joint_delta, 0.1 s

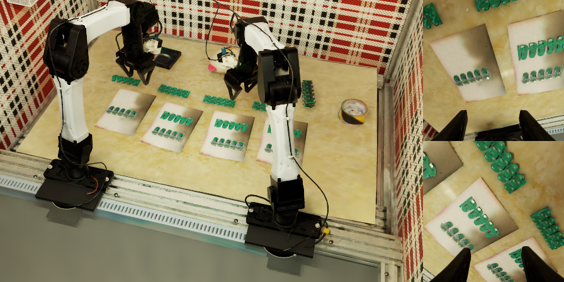R joints 26 122 111 -76 -6 -28, 371 -97 117, -2 12 -99, 82 -57 -8, 58. L joints -16 101 91 -80 0 5, 311 221 160, 0 1 -100, -33 -94 -1, 58. Camera -705 -290 1068, 66 18 -73, 26 -97 0

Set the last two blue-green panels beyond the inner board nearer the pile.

R481432449482533585501
